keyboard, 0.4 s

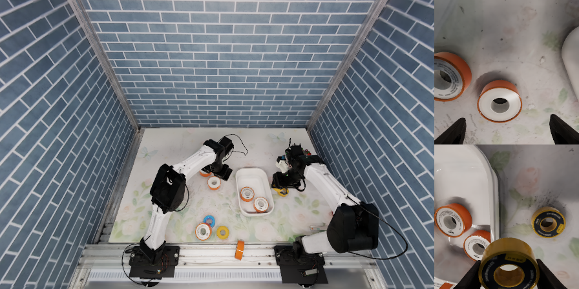R 299 788 387, -19 98 10, 98 18 9, 55. L 8 820 461, 7 100 7, 89 -3 -46, 92. Camera 901, 1 78 63, 100 -1 0

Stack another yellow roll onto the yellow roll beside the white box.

R> d19 f12 w1 e3 l3 x41 L> d1 w1
